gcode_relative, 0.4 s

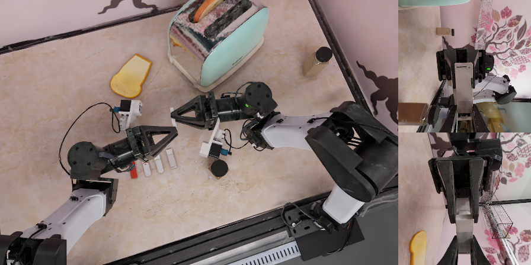R 341 -3 173, 16 99 5, 5 -6 100, 16. L 305 22 175, 9 -100 -1, 2 0 100, 16. Camera 164 7 750, 21 -8 -97, -30 -95 1

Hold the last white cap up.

T1 G91 G1 X18.8 Y-6.7 Z1.2 A-1.7 B-1.6 C1.0 S0.0
T2 G91 G1 X-19.4 Y-14.5 Z-4.5 A-0.3 B0.1 C-0.8 S0.7
